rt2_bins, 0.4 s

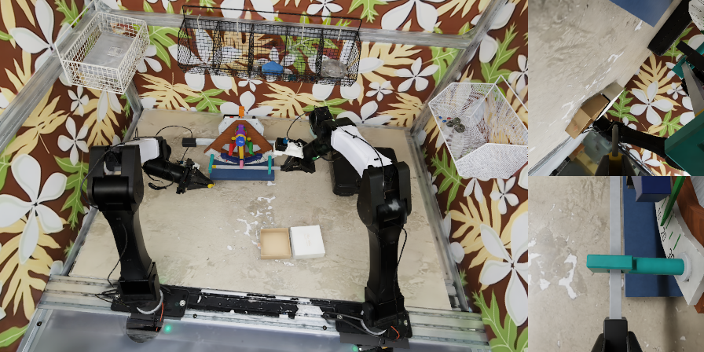R 421 -50 105, -1 62 -78, 100 8 5, 15. L 340 195 92, -2 -92 -39, 56 -33 76, 11. Camera -158 2 876, 57 2 -82, 8 -100 3

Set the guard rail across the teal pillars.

0 127 129 128 128 128 128 255 128 128 128 128 128 128 255
